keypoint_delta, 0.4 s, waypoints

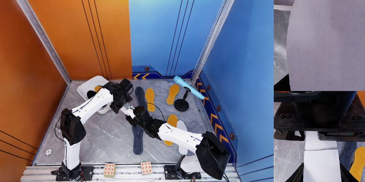R -47 700 426, -51 49 71, 70 -25 67, 55. L -101 716 485, 4 96 27, 72 -22 66, 90. Camera 878, -1 76 65, 100 1 0

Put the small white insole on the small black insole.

R500500500513496512488505488 L496486494508491511505503505
